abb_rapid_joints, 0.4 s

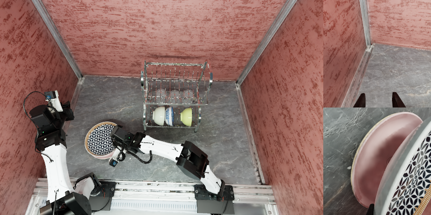R joints 67 124 97 -28 -3 -92, 212 206 90, 21 54 -81, 27 77 58, 5. L joints 29 60 55 -19 15 7, 328 435 295, 90 19 -39, 21 -98 0, 30. Camera -81 -11 991, 51 -1 -86, 3 -100 3
T_ROB_R: MoveAbsJ [66.6,123.9,97.2,-27.6,-2.5,-91.7], vmax, fine, tool0;
T_ROB_R: g_MoveTo 5.3;
T_ROB_L: MoveAbsJ [29.2,59.8,55.0,-19.2,15.3,6.7], vmax, fine, tool0;
T_ROB_L: g_MoveTo 30.1;

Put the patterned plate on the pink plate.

T_ROB_R: MoveAbsJ [66.7,126.8,95.8,-24.8,-3.7,-92.0], vmax, fine, tool0;
T_ROB_R: g_MoveTo 22.3;
T_ROB_L: g_MoveTo 29.9;
